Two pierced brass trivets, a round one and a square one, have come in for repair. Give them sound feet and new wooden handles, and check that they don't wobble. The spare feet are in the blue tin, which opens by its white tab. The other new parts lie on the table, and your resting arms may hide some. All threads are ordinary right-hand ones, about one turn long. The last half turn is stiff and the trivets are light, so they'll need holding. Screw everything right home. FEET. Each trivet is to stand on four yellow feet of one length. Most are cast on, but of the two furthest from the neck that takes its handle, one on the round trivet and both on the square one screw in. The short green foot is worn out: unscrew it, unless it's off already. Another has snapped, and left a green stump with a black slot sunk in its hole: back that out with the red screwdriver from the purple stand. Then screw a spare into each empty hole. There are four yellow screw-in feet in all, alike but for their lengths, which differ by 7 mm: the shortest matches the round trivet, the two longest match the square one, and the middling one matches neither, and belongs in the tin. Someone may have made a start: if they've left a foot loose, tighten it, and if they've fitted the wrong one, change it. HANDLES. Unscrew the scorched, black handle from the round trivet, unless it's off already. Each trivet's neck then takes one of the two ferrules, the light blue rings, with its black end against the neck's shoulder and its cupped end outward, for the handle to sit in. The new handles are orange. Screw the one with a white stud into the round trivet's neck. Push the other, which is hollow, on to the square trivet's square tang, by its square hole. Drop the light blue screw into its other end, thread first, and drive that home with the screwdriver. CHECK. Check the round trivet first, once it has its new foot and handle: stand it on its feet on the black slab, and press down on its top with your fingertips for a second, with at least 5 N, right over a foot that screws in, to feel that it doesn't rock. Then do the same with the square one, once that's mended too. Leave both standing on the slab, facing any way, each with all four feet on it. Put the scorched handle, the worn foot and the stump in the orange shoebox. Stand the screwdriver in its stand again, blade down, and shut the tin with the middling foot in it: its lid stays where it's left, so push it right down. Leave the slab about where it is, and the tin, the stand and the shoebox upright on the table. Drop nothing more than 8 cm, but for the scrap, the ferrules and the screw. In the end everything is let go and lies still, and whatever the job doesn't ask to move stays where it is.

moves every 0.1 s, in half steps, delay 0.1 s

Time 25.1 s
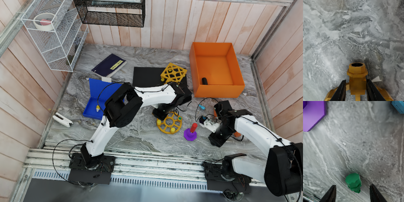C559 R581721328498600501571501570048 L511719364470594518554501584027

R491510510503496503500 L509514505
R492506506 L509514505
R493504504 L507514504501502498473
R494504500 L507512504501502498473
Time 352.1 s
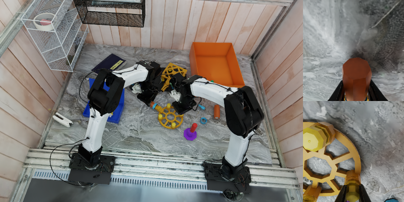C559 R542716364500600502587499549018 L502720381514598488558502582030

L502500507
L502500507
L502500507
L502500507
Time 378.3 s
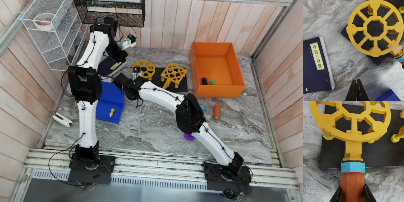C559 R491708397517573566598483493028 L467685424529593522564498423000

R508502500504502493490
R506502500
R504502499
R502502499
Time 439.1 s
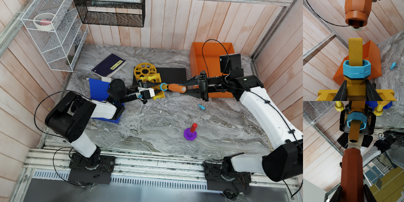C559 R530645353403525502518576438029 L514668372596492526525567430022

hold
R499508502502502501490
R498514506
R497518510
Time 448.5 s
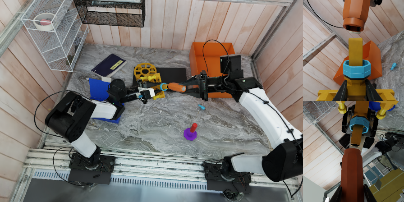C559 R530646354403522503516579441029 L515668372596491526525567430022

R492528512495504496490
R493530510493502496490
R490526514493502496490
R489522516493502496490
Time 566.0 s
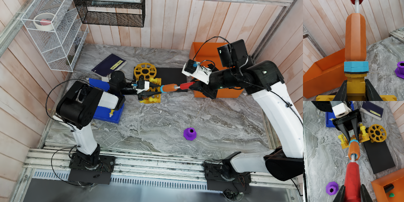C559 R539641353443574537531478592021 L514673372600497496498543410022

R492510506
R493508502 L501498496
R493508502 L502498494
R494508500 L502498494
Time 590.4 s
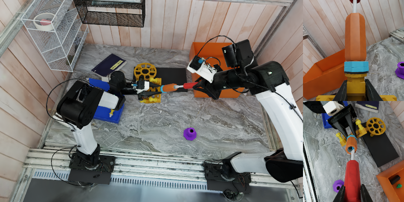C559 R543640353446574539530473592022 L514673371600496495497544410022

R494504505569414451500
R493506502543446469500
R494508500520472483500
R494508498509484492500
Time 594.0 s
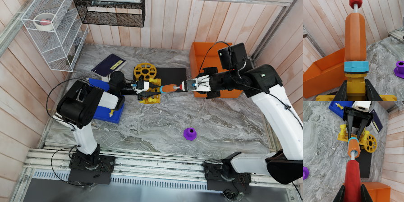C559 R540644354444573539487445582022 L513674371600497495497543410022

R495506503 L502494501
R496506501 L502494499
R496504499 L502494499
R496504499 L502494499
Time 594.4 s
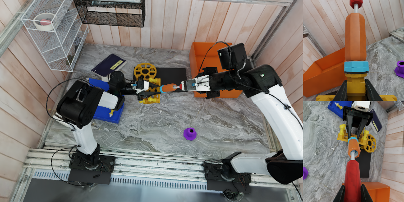C559 R540644355444572540487444582022 L513674372600497496498542409022

R496504499 L503492497
R498504499 L503494497
R498504499 L503494497
R498504499 L502494499
R498504499 L502494499
R498504499 L502494499
R498504499 L502494499
R492504498471532512500 L501494498
R488502497443566525500 L501494498
R485500495423596536500 L501494498
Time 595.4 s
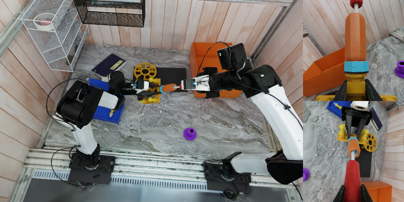C559 R540644354445574540497451587022 L513674372600497495497542409022

R485496495412614543500 L502494499
R490500497432592534500 L502492501505498497500
R499502502453566524500 L501490504507496496500
R505506506471542514500 L502488507509494497500
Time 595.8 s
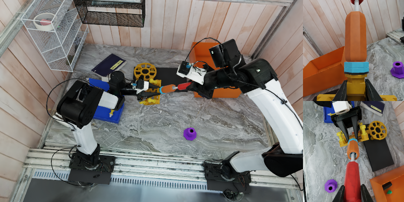C559 R537643353449578537536480591023 L513675371600498493495538408022

R505508506481528509500 L502486507511494497500
R505506506486522506500 L501486504512494495500
R505506506488518505500 L501486504509496497500
R504508507489516503500 L501486504509496497500
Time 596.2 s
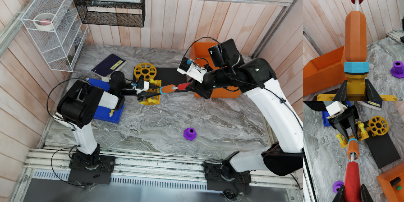C559 R537643353450578537542486589023 L513675371600498494495539408022

R504508507491514502500 L501486504509496497500
R504508507491514502500 L499486504507496496500
R505508506491512502500 L499486502507498496500
R503508505489512501500 L500488500507498498500
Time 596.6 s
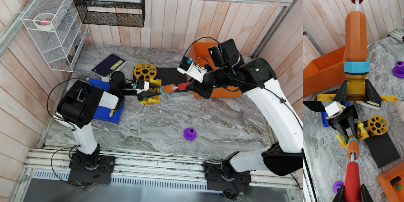C559 R537643354450578537543485589023 L514675371600497495497541409022

R503508505489512501500 L500490500
R503510505489512501500 L500492500
R505508504491512503500 L499492498
R503508503491512503500 L499494498
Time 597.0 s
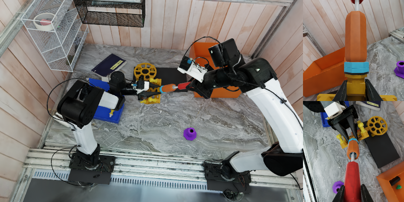C559 R537642354450578537543485589023 L514675372600497496497542409022

R503510503489512501500 L499494498
R503512505489512501500 L499494498
R503512505489512501500 L499496498
R503510505489512501506 L499496498
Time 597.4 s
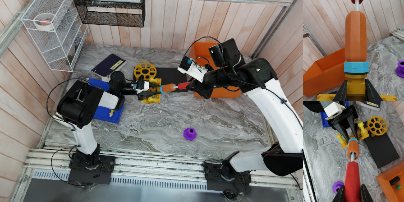C559 R537642354450578538543485589023 L514674372600497496498543410022

R503510505489512501500 L499496496
R503510503489512501500 L499498496
R503512503489512501500 L499500496
R503514503489512501500 L499502496496504501500
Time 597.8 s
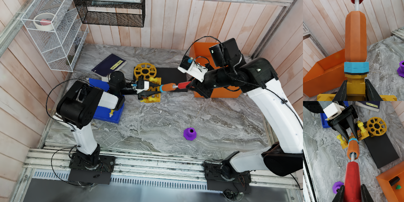C559 R537642354449577538544485589023 L514673372600496497499544410022

R503514503489510501500 L500502494496504501500
R503514503505488489500 L499502496496504501500
R503516503519464477500 L499502496496504501500
R511496497516468473500 L499502496
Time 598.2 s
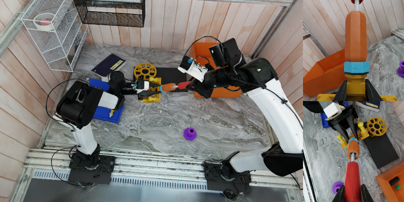C559 R537641354449577538540482590023 L514673372600496497499545410022

R519476491509478476500 L499504496
R528454483502490480500 L499504496
R537450480500498479500 L501514498491502503500
R537462480501500484500 L501524498486502504500
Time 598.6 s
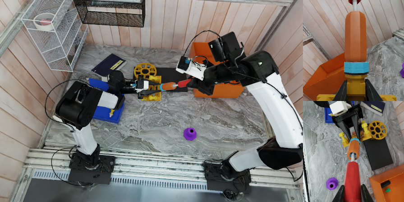C559 R536636353451580534528478593023 L514669371600493496500550413022

R537476486504504487500 L497536503483500508500
R536486492507506490500 L495544509481498509500
R535486496509506492500 L494544513481496509500
R534486498509506492500 L497542512481496509500
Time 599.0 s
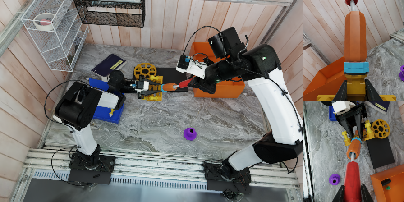C559 R537635351452582531526479594023 L515668370599493492497551414022

R534484498509506492500 L497540512483496508500
R530484496508506494500 L497534510486496506500
R522482496507504498500 L496524507491496503500
R513484500506504500500 L496510507496496501500
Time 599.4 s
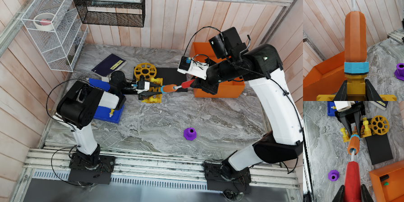C559 R540636351458585533526477594023 L515673370600496493495544410022

R503482503507502504500 L496502505
R496484505507500506500
R493490504505500506500
R492492506503498505500
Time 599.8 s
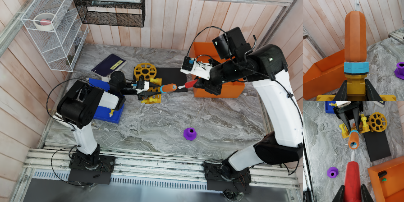C559 R542634350458584535527475593023 L514673371600496495497543410022

R492494506
R492496506
R490498505
R493500504
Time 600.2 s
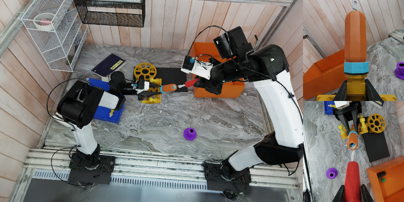C559 R541633351457583536527474593023 L514673371600496495497543410022

R493502502
R496502501
R498504501
R499504502
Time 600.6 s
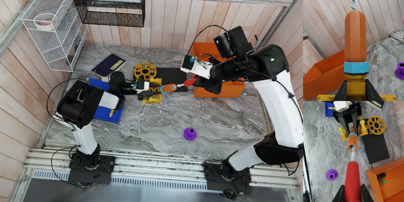C559 R541633351456582536527474593023 L514673371600496495497544410022

R499504502
R499504502
hold
hold
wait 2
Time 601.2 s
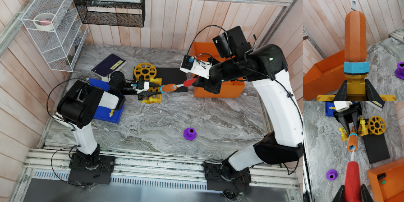C559 R540633351456583535527475593023 L514673371600496495497544410022

hold
R508488494502502501500
R516478488
R523478484504502501500 L504500487
R529490479 L505502474
R539524474491508495500 L508504471489496503500
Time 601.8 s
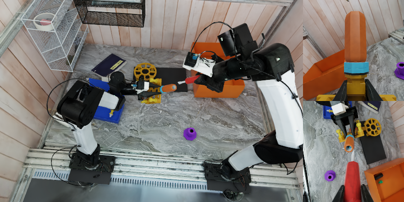C559 R542630351455581539529472592023 L514675370600496495497542409022

R549544467484514491500 L509500476478490504500
R561576464473522484500 L509496482457482506500
R566596467469530478500 L506498487436474510500
R573616471462536474500 L506510493418466517500
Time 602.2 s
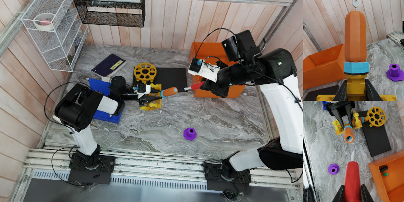C559 R550639348463587533534480592023 L515677366600500501501525403022

R577622473460540472500 L505520497408462523500
R581618474461542470500 L504530501402456529500
R579616473463542470500 L500544500396450534500
R576612475465542471500 L498552499397444538500
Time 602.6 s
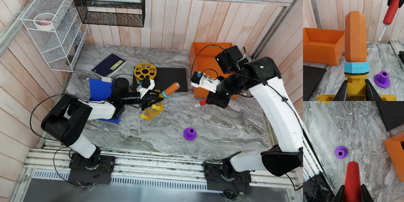C559 R560659344482597516549495587023 L516680364597516517520483404022

R576610475469542472500 L498548501400440542500
R567594478474536474500 L496542505409432546500
R558580480478532477500 L493538504416426552500
R542554483485522481500 L485542500427420558500
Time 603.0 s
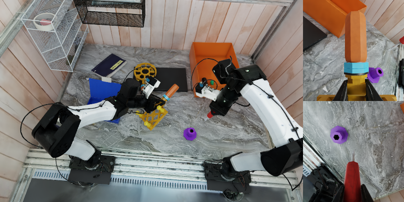C559 R570676342495600502564501577023 L518687364583548528552452430022

R534540485487516486500 L478546498436414562500
R522526488491510489500 L471560498450408571500
R519518487492508491500 L464570496461404576500
R515512486492504491500 L456568495485404581500
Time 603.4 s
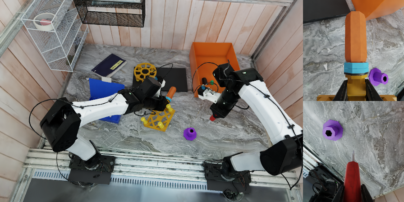C559 R573680342498600500568501573023 L521694362550578537586459469022

R513510483492504491500 L449558497505404583500
R514510481492504491500 L444560500521422571500
R512510481492504491500 L441566503529438557500
R511508484493502494500 L438566507524458538500
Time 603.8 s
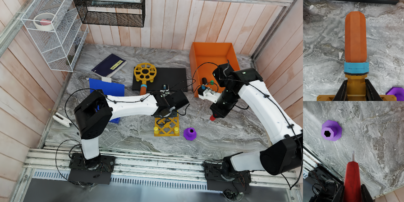C559 R573680342499600500569501572023 L521707360507587548600492502022

R508504488495500496500 L450560513520474525500
R505502489 L463542512514486515500
R503500490 L475530507511492512500
R502500492 L484514506508496509500
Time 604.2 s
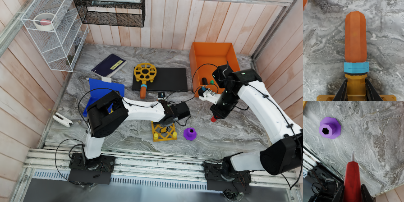C559 R574681341501600498570501572023 L517717361495585553599498511022

R501498496 L484508504508496509500
L481508501505498510500
L477510500504498514500
L477512500504498514500
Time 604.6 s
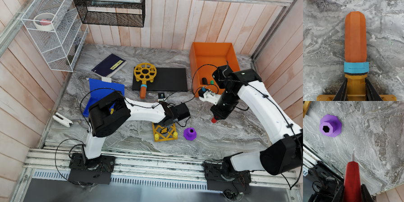C559 R574681340501600497570501572023 L518718362497584554599496512022

L475512499504498514500
L475508499504498514500
L476504497504500514500
L477500500504500514500
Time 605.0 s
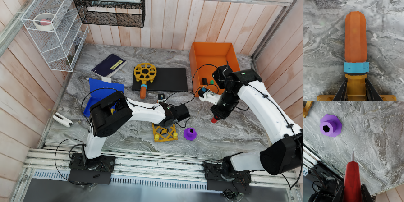C559 R574681340501600497570501572023 L518720362497584554599496513022

L476500497504500514500
L476500497502500515500
L476500497502500515500
L476500497502500515500
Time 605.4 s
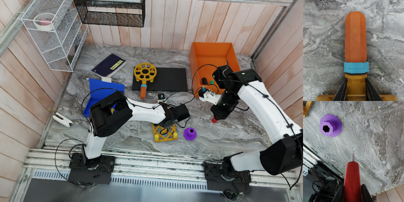C559 R574681340501600497570501572023 L518720362496583555599496513022

L482500497501500511500
L486500498500500508500
L492500500
hold
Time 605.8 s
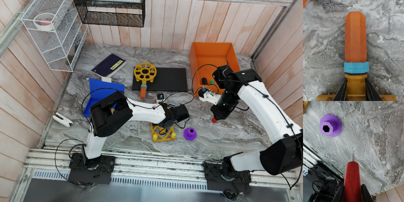C559 R574681340501600497570501572023 L515720362492583556599501513022

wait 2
L504498501
L504498501
L504498501
L504498501
L504498501
L504498499
L504498499
L504502501
L504504501
L504504501
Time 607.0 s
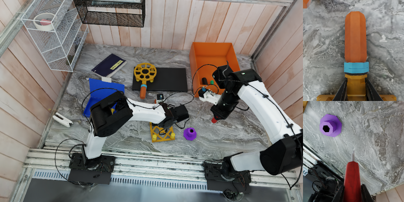C559 R574681340501600497570501572023 L514720362491583555599502513022

L504502501
L504502501501500498514
L502502501501500498506
L502502499
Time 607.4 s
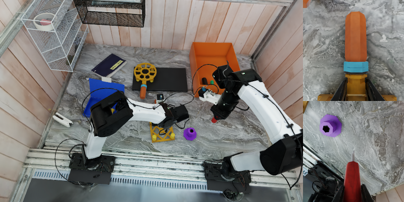C559 R574681340501600497570501572023 L515720362491583556599502513032

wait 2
L498504499
L498504499
L496504499
L497504497
L498492493
